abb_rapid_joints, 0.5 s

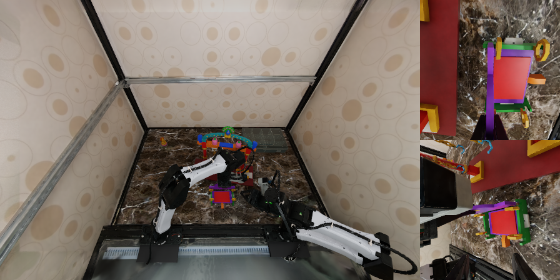R joints 58 30 19 -23 7 77, 148 -112 144, 55 63 -55, -12 -59 -80, 43. L joints -54 114 98 -73 -1 36, 222 -9 115, 0 0 -100, -100 2 0, 5. Camera -126 71 897, 65 -2 -76, -2 -100 0
T_ROB_R: MoveAbsJ [58.4,29.8,19.1,-23.0,7.1,76.8], vmax, fine, tool0;
T_ROB_R: g_MoveTo 42.6;
T_ROB_L: MoveAbsJ [-53.7,114.2,97.7,-72.6,-0.8,35.9], vmax, fine, tool0;
T_ROB_L: g_MoveTo 5.2;

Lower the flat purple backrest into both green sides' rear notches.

T_ROB_R: g_MoveTo 43.1;
T_ROB_L: MoveAbsJ [-53.5,114.0,95.1,-69.2,-0.6,36.0], vmax, fine, tool0;
T_ROB_L: g_MoveTo 0.0;
